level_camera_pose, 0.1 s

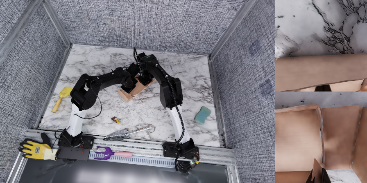R 68 886 520, 0 100 -3, 80 2 60, 10. L -26 900 492, 18 97 18, 65 -26 72, 0. Camera 915, 1 89 46, 100 -2 0
R517721380500600497580502560010 L493725373518597518565474572000

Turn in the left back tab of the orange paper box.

R520721382501600500580499560011 L491731369512599512566483573000
